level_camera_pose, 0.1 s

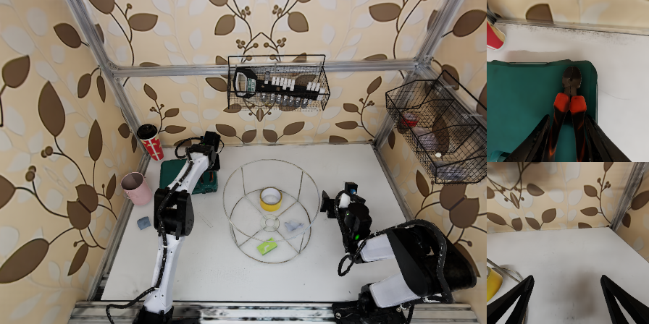R 313 763 496, 4 23 97, 100 4 -5, 93. L -197 804 682, -23 84 49, 97 15 21, 47. Camera 879, -3 75 66, 100 4 0
R578691374504523597600504495093 L451701421477584549597515521047

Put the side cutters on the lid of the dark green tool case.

L450699422476582552596514523002
